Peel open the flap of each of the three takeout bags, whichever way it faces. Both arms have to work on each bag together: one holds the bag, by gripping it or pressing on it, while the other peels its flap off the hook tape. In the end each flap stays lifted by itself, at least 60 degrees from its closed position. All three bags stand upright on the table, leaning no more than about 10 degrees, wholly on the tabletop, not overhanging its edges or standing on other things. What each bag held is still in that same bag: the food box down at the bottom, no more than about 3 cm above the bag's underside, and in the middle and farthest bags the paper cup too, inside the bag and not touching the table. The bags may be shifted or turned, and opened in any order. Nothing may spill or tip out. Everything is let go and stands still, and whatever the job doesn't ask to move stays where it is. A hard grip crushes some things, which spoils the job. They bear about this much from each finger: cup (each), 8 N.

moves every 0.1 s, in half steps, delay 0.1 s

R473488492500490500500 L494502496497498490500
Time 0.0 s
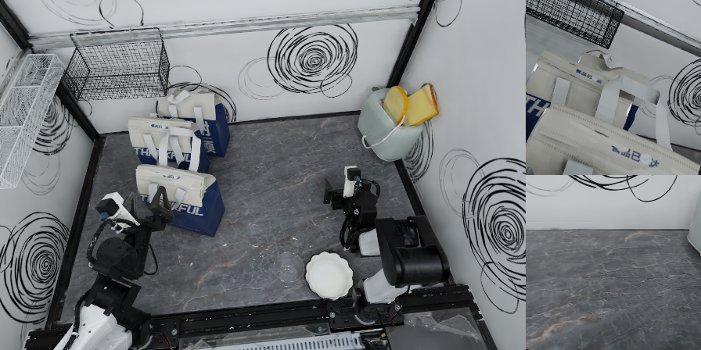C556 R555708383489522597599502511093 L423665349503492600592460494092

R445476484500478500500 L487502489494496479500
R427468479502472500500 L483502487492494471500
R420464474502468500500 L479496482490492467493
R418474474498466498500 L477494484491492463493
R422478474494468498500 L477486482493492463500
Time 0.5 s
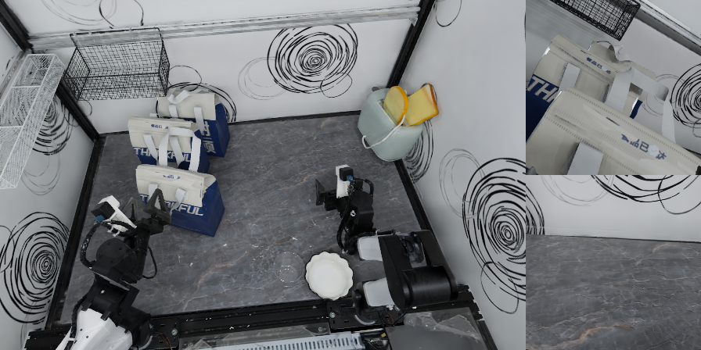C556 R545702380476520595597503524093 L421668348500497600586449499087

R420472476496466496500 L477484482493492461500
R415466478498466498500 L477488482491492461500
R419464480500466498500 L477488482493490463500
R417462478500466498500 L475490480493490463492
R417460478500466498500 L475490480491490463492
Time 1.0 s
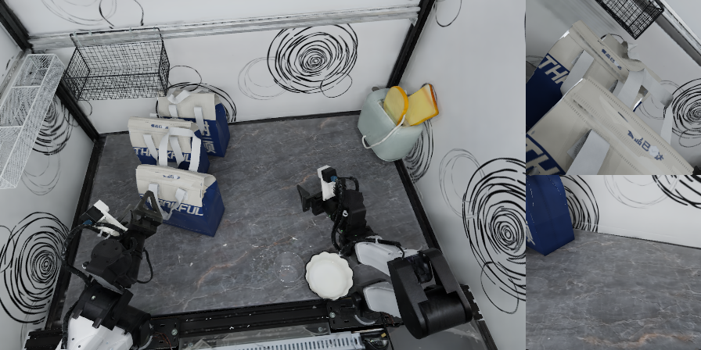C556 R530698375457522587590503544093 L418668345496505600573432506084

R417458478502466498500 L475488480493490463500
R418456476502466498500 L475486480493490463500
R418456474502466498500 L478490478491492461500
R420454474502468498500 L479490480493492463500
R420450474504466498500 L482490479493494461493
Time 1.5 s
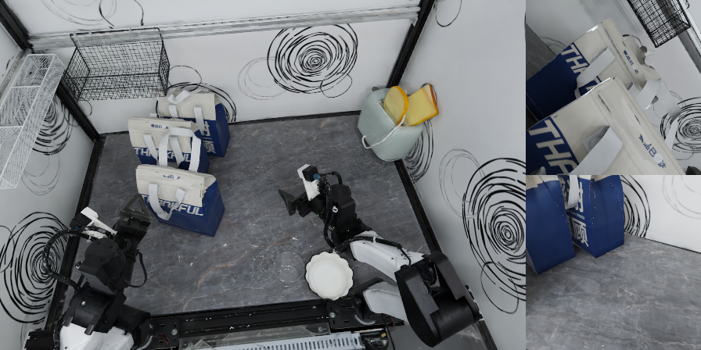C556 R514692370439523576578503562093 L413669342491513599557419516078

R418450474504466498500 L484492479493494461493
R420454474504466500500 L486490479493496463500
R418458474502466498500 L488488479493496461500
R418464474500464498500 L488488477493496461500
R420464474500466498500 L490488477493498463500
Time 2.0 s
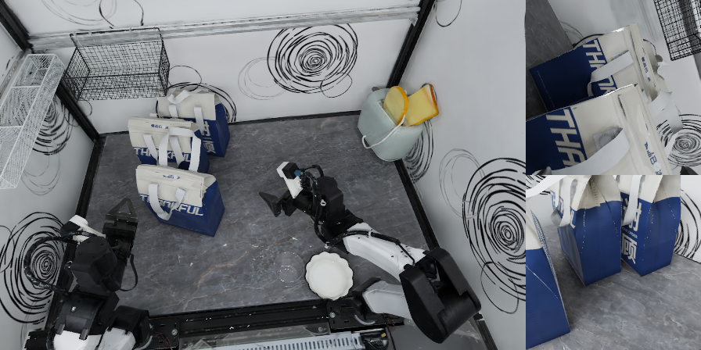C556 R498684366425521562564502577093 L409670339489522597537410525072

R418460472502466498500 L492488477495498464492
R418462470502466498500 L494490477495500464492
R422464472502466498500 L497490480495500464500
R445472480502474498500 L503486484498502472500
R455476481500478498500 L507484486500504476500
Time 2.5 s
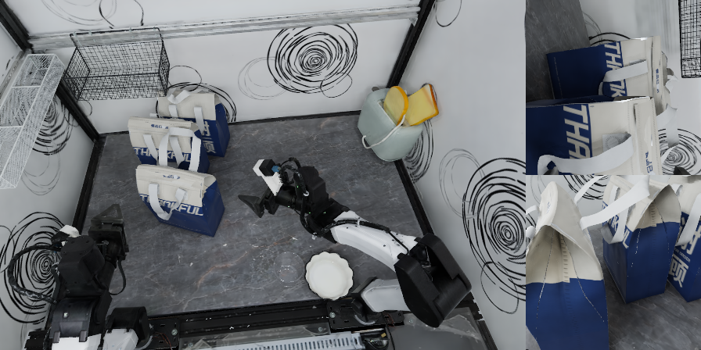C556 R483678361414522546547501588093 L405671336489531595516407532064

R459478481500480500500 L507484488499504480500
R457478483502480500500 L501482488499502482500
R461478485502482500500 L503480490501502484500
R467480488502486500500 L505482492501502488500
R471480488502488500500 L506486494501504490500
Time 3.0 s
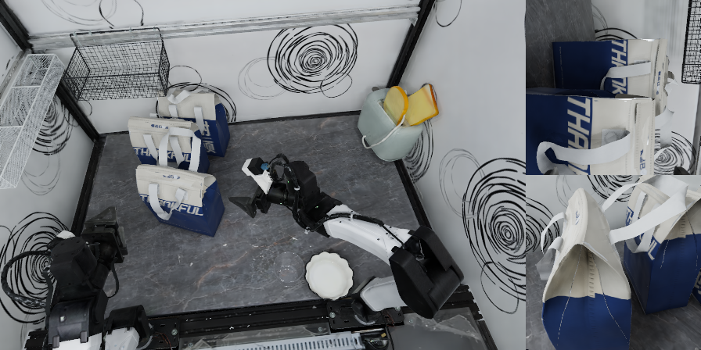C556 R477675359410522537538502592093 L404671334491534594504406534064

R473480488502488500500 L504484496501502490500
R475482490502488500500 L500482496501500490500
R475482490502488500500 L500480496503502492500
R477484490502490500500 L500480496502502494500
R482486493502492500500 L502482498504502496500
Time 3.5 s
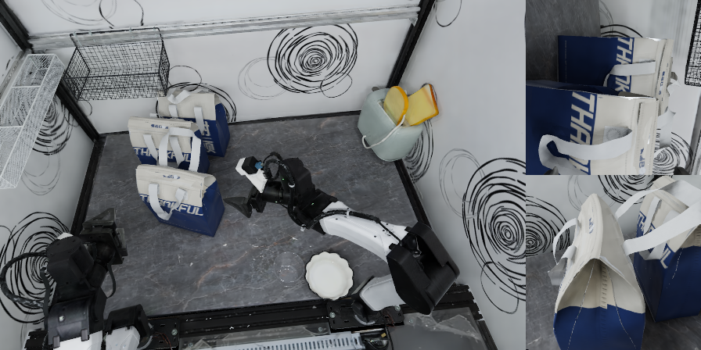C556 R473674357408523532534502594093 L404672333493537593499407537064

R486486495504494500500 L508480499504504498500
R490488497504494500500 L506480498
R490488497504494500500 L504480498
R490486497 L502482500
R490486497 L502488500
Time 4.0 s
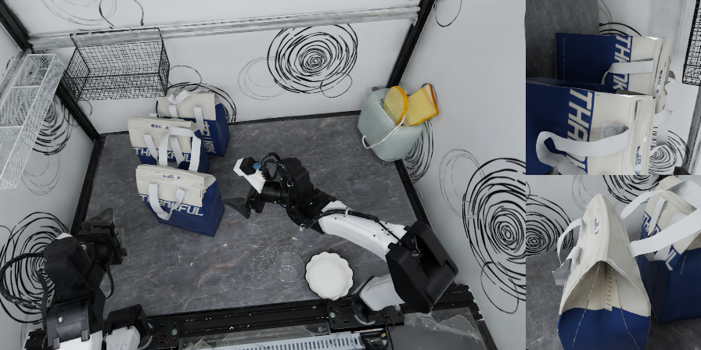C556 R473674357408523531532501595093 L404671333494536593498407536064

R492488497 L500496502
R494494498
R498500498
hold
hold
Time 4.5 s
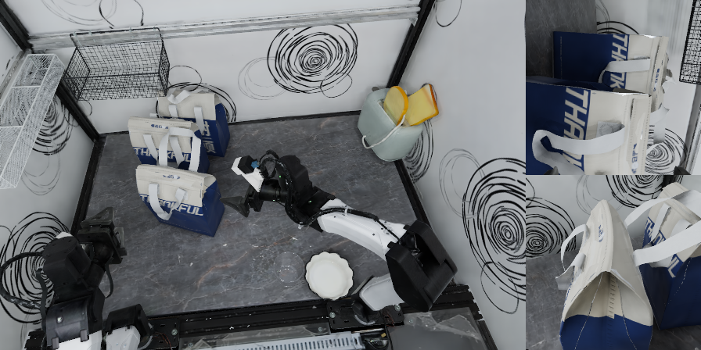C556 R471672357407522529530500595093 L404670333495536593498407535064

hold
hold
R471504508
R443508516
R443508518
R444506524500506502500
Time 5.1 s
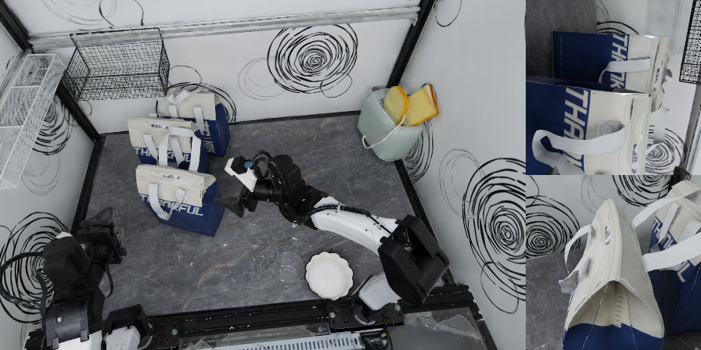C556 R466674357406524526527501596093 L404670333495536593498407535064

R452496527502508504500
R448490528504508506500
R464490521502508506500
R474498520502508506500
R478502520500508506500
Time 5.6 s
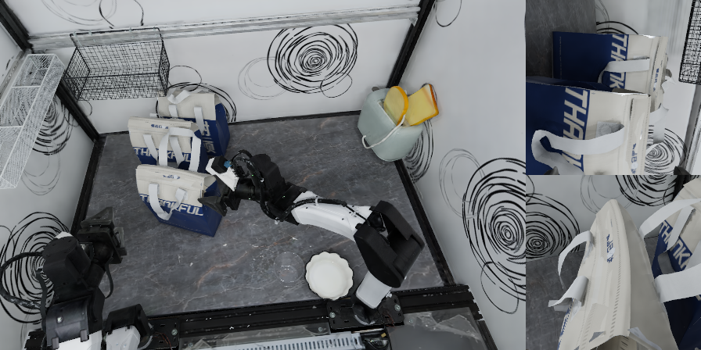C556 R456676359407524526527500596093 L404669333495535593498406535064

R477504518500506506500
R479504516500506504500
R485502513500506504500
R487498513502506506500
R489500513502506506500
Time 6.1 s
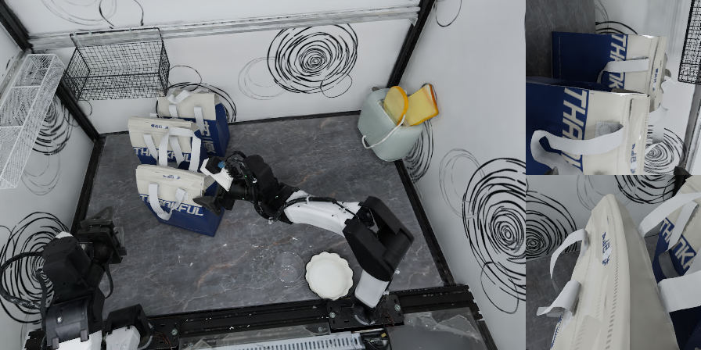C556 R452679361407525527528500596093 L404669333495535593498406535064

R489506513500506506500
R489506513500504506500
R491500511500504506500
R495494510502504506500
R497490508502504506500
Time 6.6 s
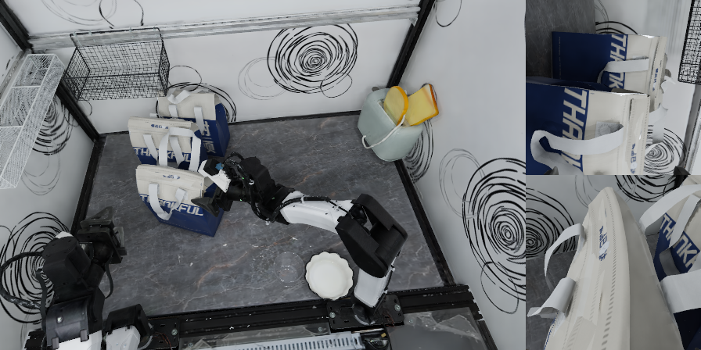C556 R450681361407525527528500596093 L404669333495535593498406535064

R497488508502504506500
R497490508500504504500
R500492506500504504500
R500494506
R500498504
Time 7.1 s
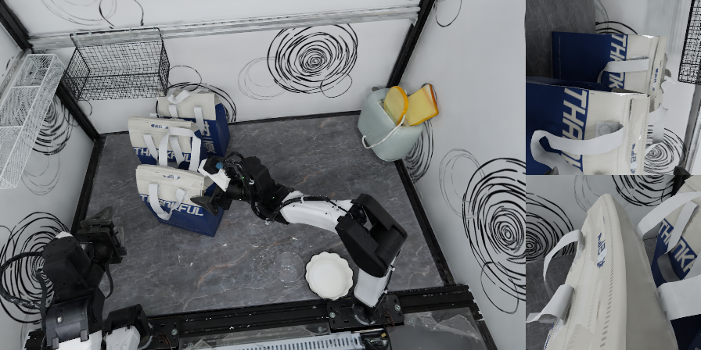C556 R450680362407523528529500596093 L404669333495535593498406535064

hold
hold
hold
hold
R500502500500500500460
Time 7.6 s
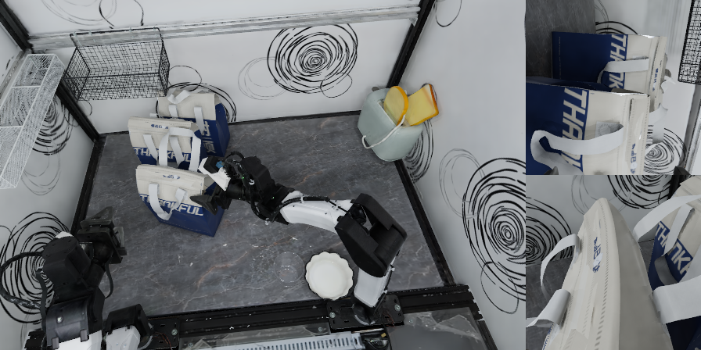C556 R450679363407522529530500595093 L404669333495535593498406535064

R500502500500500500460
R500502500500500500460
R500502500500500500460
R500502498500500500460
R500488498
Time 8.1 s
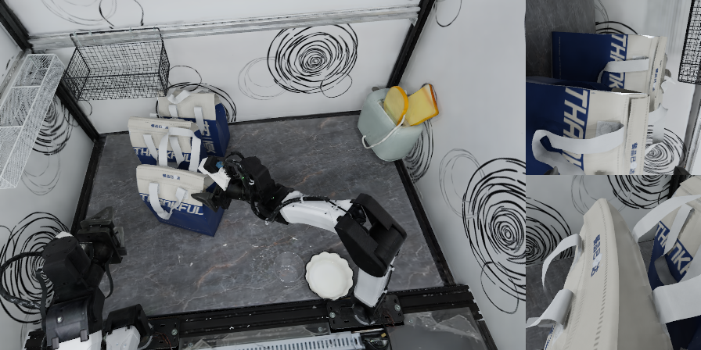C556 R450679363407522529530500595076 L404669333495535593498406535064

R502474498
R500460498
R498450496500498500490
R493452487500488500490
R488456479502480502490
R484460471504472504490
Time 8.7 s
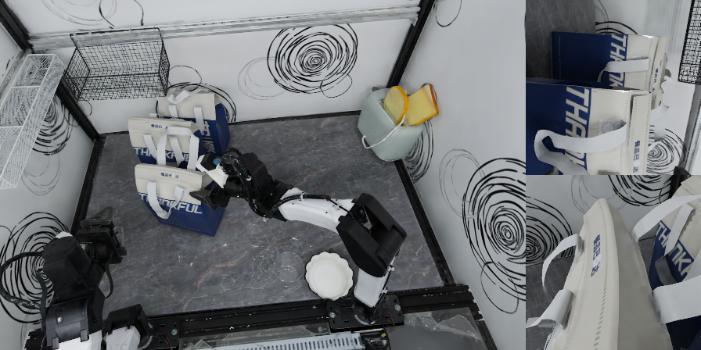C556 R449677363407524527529502596076 L404669333495535593498406535064

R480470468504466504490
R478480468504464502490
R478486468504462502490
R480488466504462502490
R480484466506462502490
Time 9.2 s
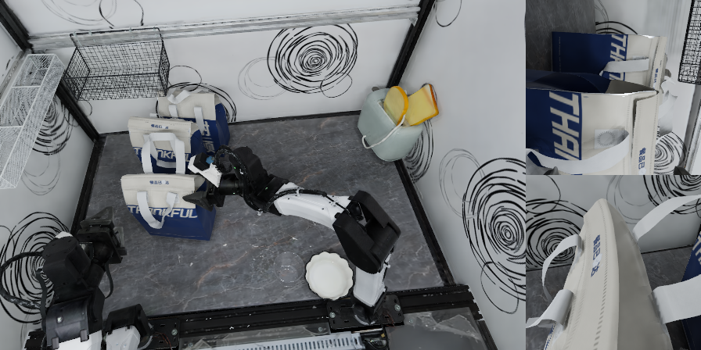C556 R444675358403523510511503599076 L404669333495535593498406535064

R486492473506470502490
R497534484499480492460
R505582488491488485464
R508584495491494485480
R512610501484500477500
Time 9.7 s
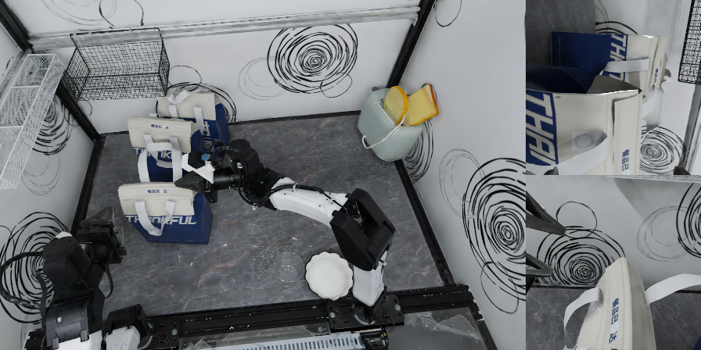C556 R440664353401511495494493600000 L404669333495535593498406535064

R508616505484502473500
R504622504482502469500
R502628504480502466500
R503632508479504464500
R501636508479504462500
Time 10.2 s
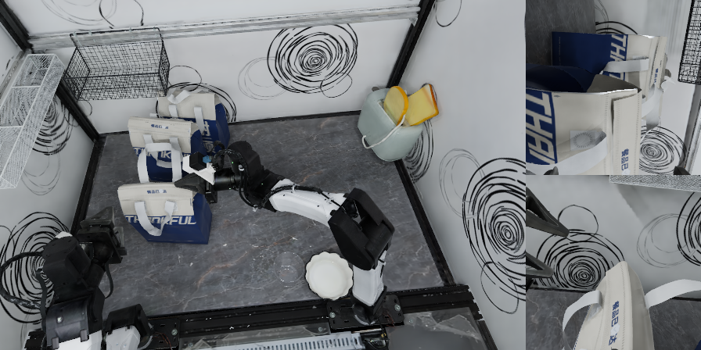C556 R440664353400508495494490599000 L404669333495535593498406535064

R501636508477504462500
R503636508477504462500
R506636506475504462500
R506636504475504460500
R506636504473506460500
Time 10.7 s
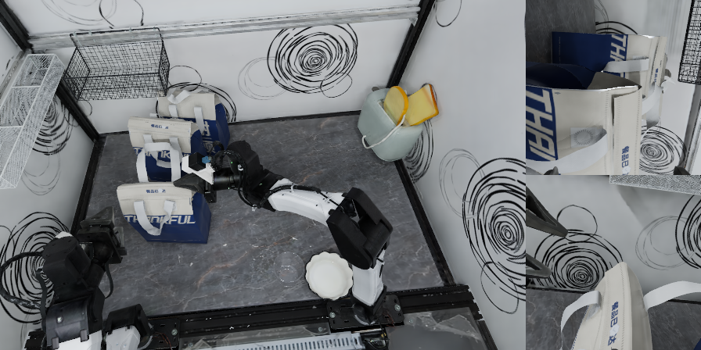C556 R439664353400508495494488599000 L404669333495535593498406535064

R506636504473506460500
R506636504473506462500
R506636504473506462500
R506636504473506460500
R509606509473512464540 L500500504500502500500
R511578515472518466540 L499500508500504500500
R513568513472518468540 L499500508
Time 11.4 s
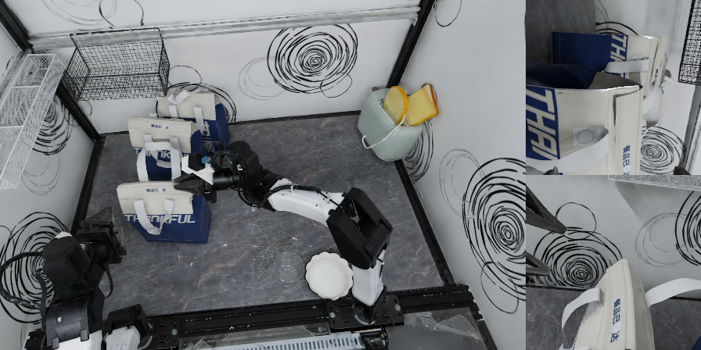C556 R439665354401509496495488599027 L404669333494535593498406535064

R515540513472522470540 L503498512502510500500
R517512511474524476540 L505496514502512502500
R517514509476520478526 L505496516502514502500
R520516507481514483510 L509496517502516502500
R518516503485508485500 L507492517504516502500
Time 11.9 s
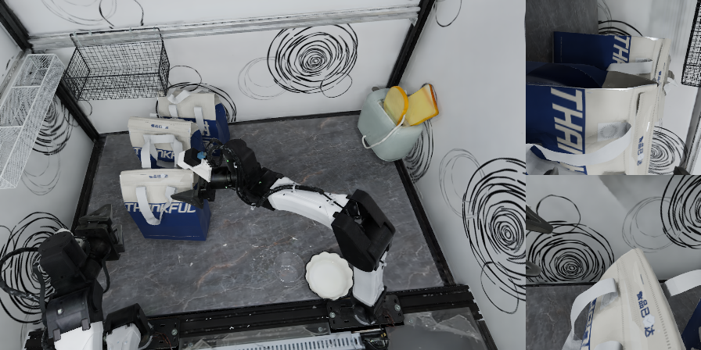C556 R439665356402517505504496600090 L403670335497537593497407537064

R516504501491504491500 L509490517506516504500
R514512499496504496500 L509490517506516504500
R512524499 L509490517506518504500
R512536499 L507490513504514504500
R510538499 L508490507504510504500
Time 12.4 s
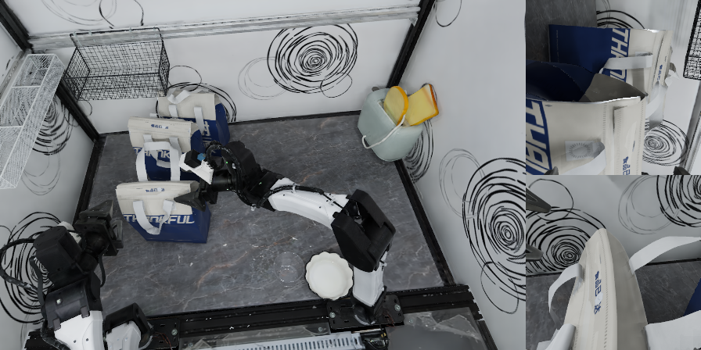C556 R440671356403523507507501600091 L402671338503537593499407537064

R506530500 L512488503506508504500
R504516500 L510484501506506504500
R504520502 L508486501506506504500
R502524502 L506486498506504504500
R502532502 L506488498506504502500
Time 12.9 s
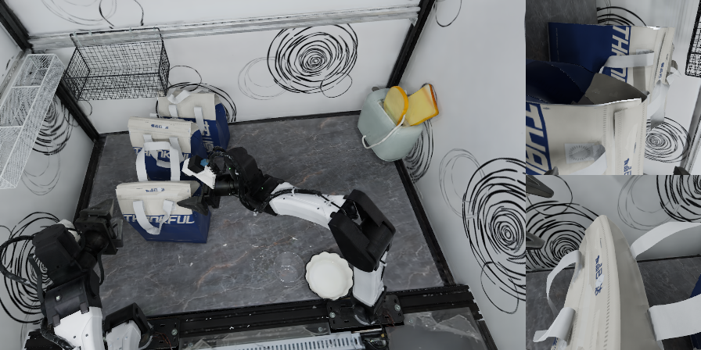C556 R441674356403521508508500600091 L402671339505537593500407537064

R502536502 L506488498
R502540500 L502492498
R504540500 L502496500
R502534500
R502526502
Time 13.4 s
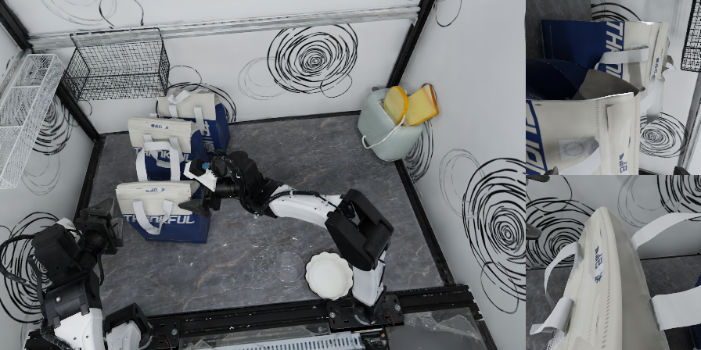C556 R441677356403521508508500600091 L403670339506535593501406535064

R502522502
R502520500
R504520500
R504522500
R504520500
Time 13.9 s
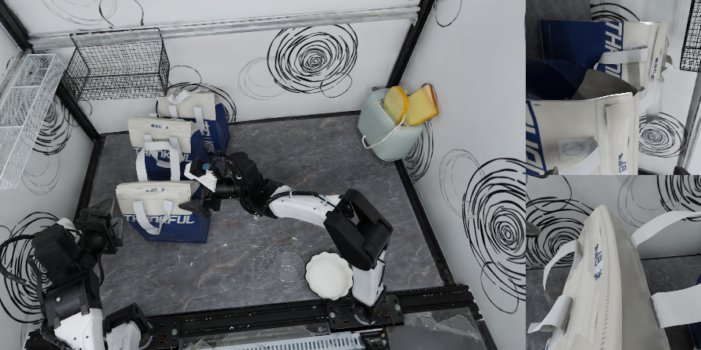C556 R441678356402521508508499600091 L403669339506535594501406535064

R502514502
R502506502
hold
hold
hold
R500498498500498500460
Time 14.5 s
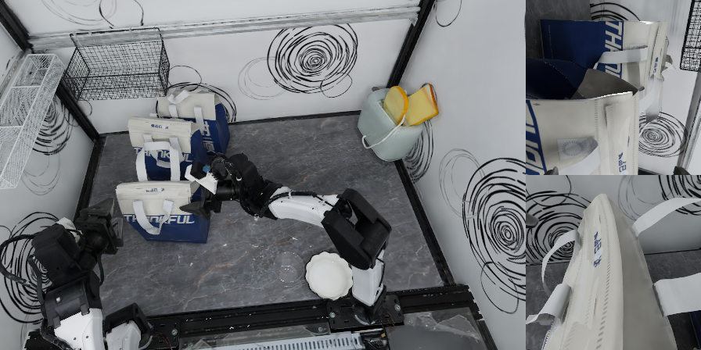C556 R441680356403522508508500600091 L403669339506535594501406535064

R500498498500498500460
R500498498500498500460
R500498498500498500460
R500500498500498500460
R496504498500498498490
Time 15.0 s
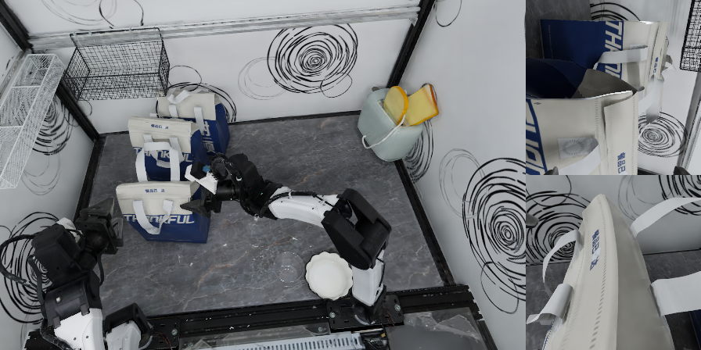C556 R441680356403522507508500600080 L403669339506535594501406535064

R492508497498498496490
R488514499498498494490
R488516501499500492490
R488516503499500492490
R492516501499500492490
R494516502499500492490
R494518500499502492490
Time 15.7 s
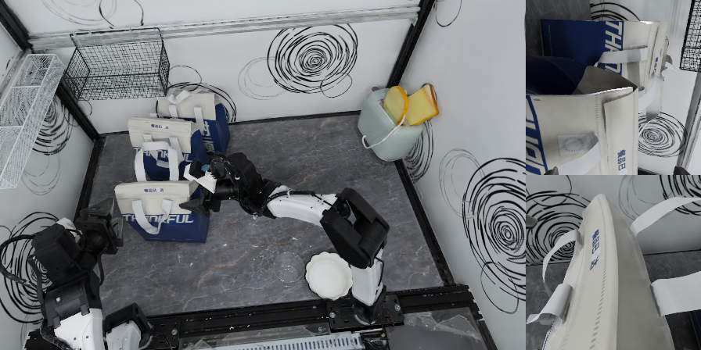C556 R440680356403522507507501600080 L403669339506535594501406535064

R494516500498502494490
R494516500498502494490
R494516500498500494490
R496516498498500494490
R498516498
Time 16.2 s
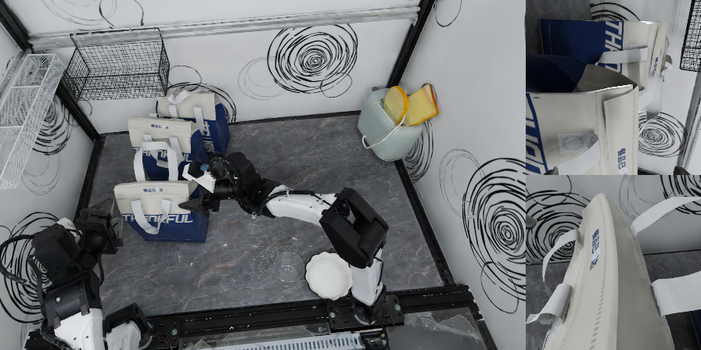C556 R440680356403523507507501600080 L403669339506535594501406535064

R500516498
R500516498
R500514498
R502514498
R502514500 L498504522
R502514498 L499508544
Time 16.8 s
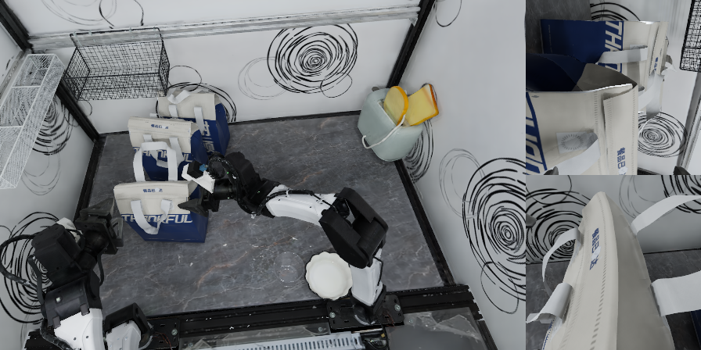C556 R439681356403524507507500600080 L403669339506535594501406535064

R502514498 L497514562
R500514498 L491520570
R502514500 L488514559500494500500
R502514500 L488510547500494502500
R502514498 L489502535500494502500
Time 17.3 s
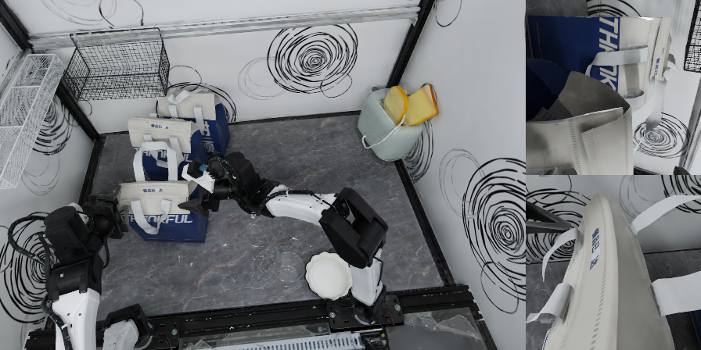C556 R439681356403524507507500600080 L404671350508536593502407535064

R500514498 L492494527
R500514498 L492482521
R500514498 L493474518
R502514496 L495470510
R502514496 L496474502
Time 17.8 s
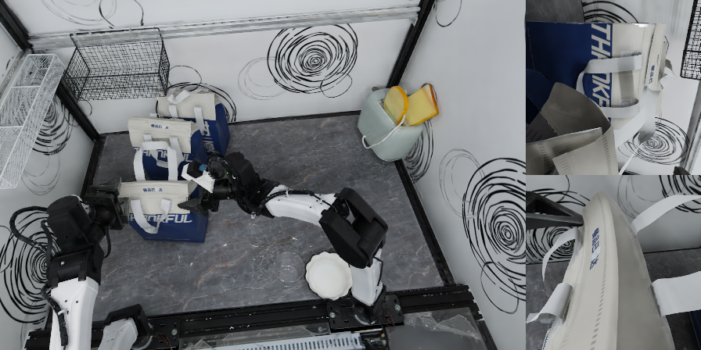C556 R439681357403524508508501600080 L404668354507536593502407536064

R502514496 L496472500
R502514496 L496464502
R502514496 L497454508
R502514496 L499446516
R502514496 L500452528
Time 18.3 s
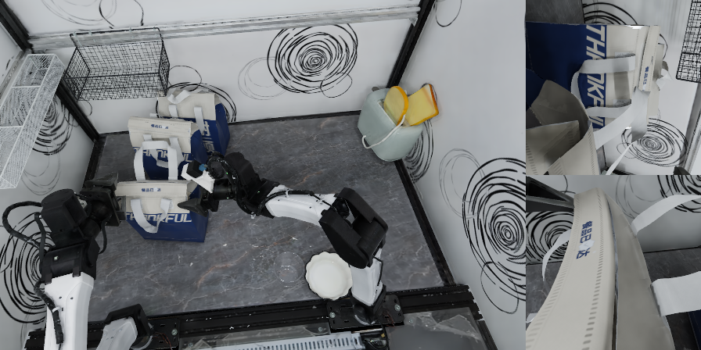C556 R439681357403524508509501600080 L404663355506537593502407537064

R502514496 L499474534
R502512496 L499484536
R502514496 L497486536494498498500
R502512496 L496474522494498498500
R502512496 L495464508
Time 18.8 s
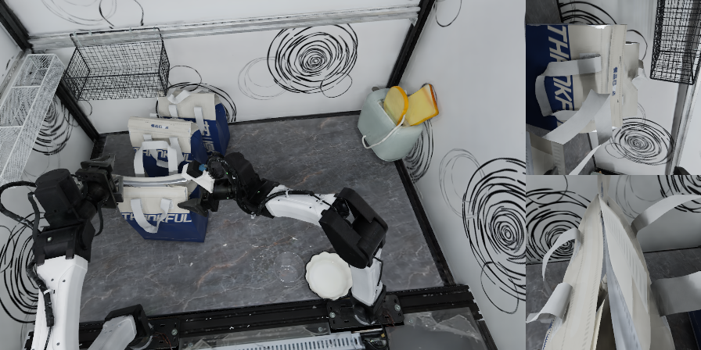C556 R439681357403524508509501600080 L404655361507535594503406534064

R502512496 L496474500
R502512496 L498500498492498499500
R502514496 L498530498488498497500
R502512496 L498536500486498497500
R502512496 L496532500488498497500
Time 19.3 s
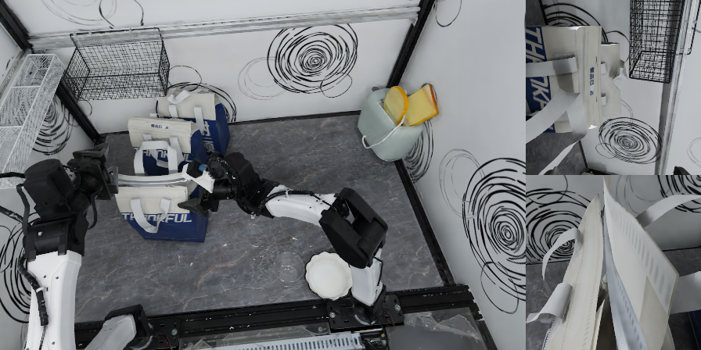C556 R439681357403524508509501600080 L404646362507531595503405531064

R502512496 L496532500488498497500
R502512496 L498528502490498499500
R502514496 L498522502492498499500
R502512496 L498516500
R502512496 L500512500
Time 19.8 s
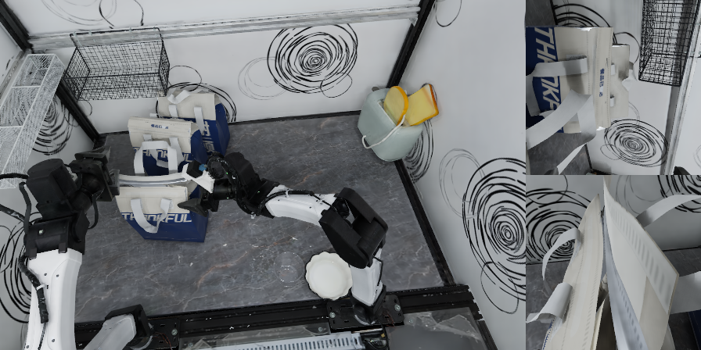C556 R439681357403524508509500600080 L404649362506535593502406535064

R502514496 L500508500
R502512496
R502512496
R502512496
R502512496
R502512496500498498514
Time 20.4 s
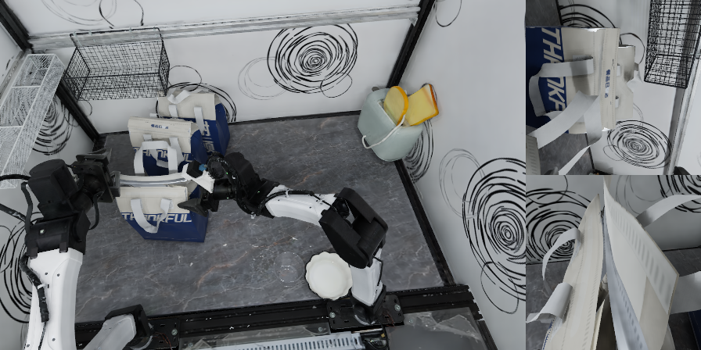C556 R439681357403524508509500600080 L404650362506537593501407537064

R502514496498498498513
R502512496498498498512
R504496498
R504490496
R504490498
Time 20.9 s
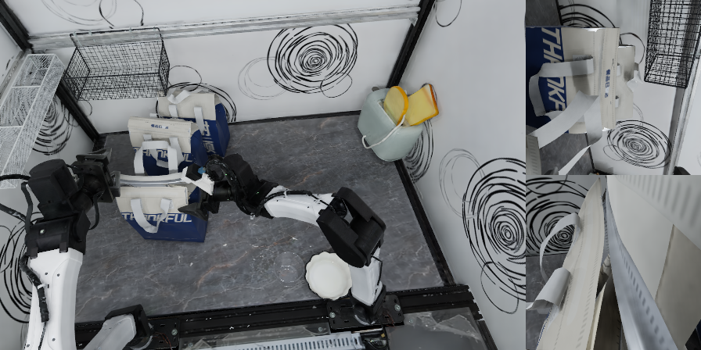C556 R439684357404527508508500600091 L404650362506537593501407537064

R502458498 L485494513498504500500
R502428500 L470490526496506500500
R502428500 L472488524496506502500
R502402500502500506500 L470476526498510504500
R502372502505502512500 L474470524498514504500
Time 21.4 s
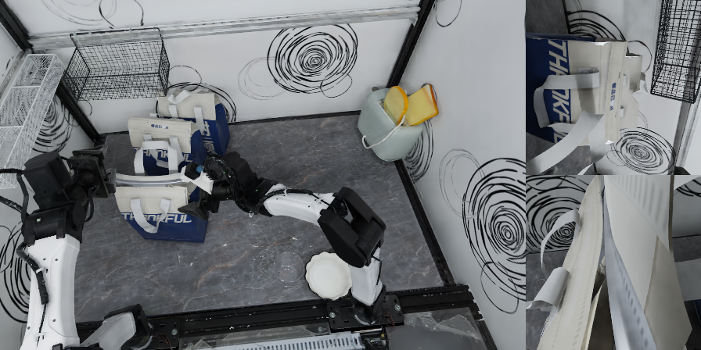C556 R439684356405531506508503600092 L399652366506541591500409541064

R512368503509502515500 L461464533498514504500
R520370503513502519500 L461472537494516504500
R546392501513502519500 L467482536492516503500
R566412501513502519500 L471488536492518503500
R586432504511502517500 L481504539494516502500
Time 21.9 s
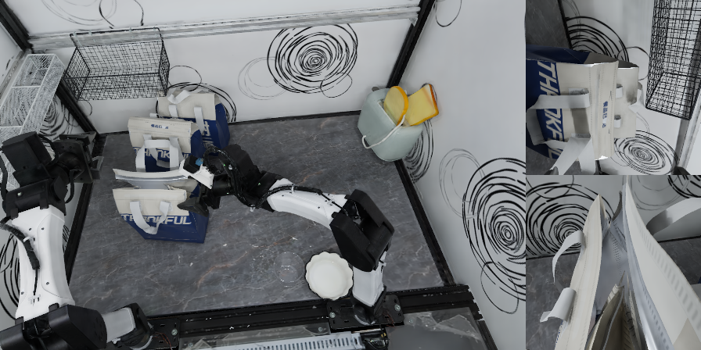C556 R442676355405532505507505600092 L391649374510545589503411545064

R594438507513502517500 L487520541496512502500
R572434507515500517500 L495522534498510502500
R544432529519500519500 L501526540502506502500
R522432554520500522500 L504532550506506502500
R512438561520502522500 L506536553506504502500
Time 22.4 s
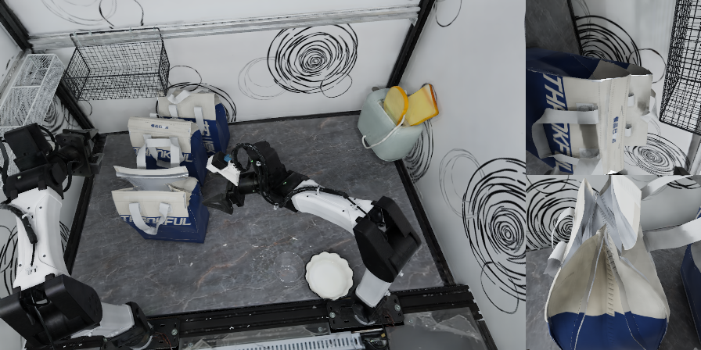C556 R458676357405531507510509599092 L388655382514549586505413549064

R500442580520504522500 L502550558
R491440592522504522500 L500550560
R487434595522504522500 L498544560508498503500
R489432599524504524500 L497524544508498503500
R491434600522504524500 L494504526508498503500
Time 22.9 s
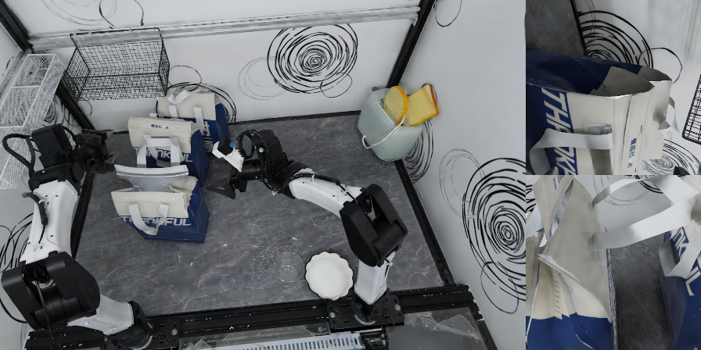C556 R458678371404528509512509599092 L390667391516550585506413550064

R491436596522504522500 L491488513508498503500
R493438598520506522500 L493488510506498502500
R493438596520506522500 L496492506
R493438592519506519500 L496494506
R497440568519504517500 L498494506
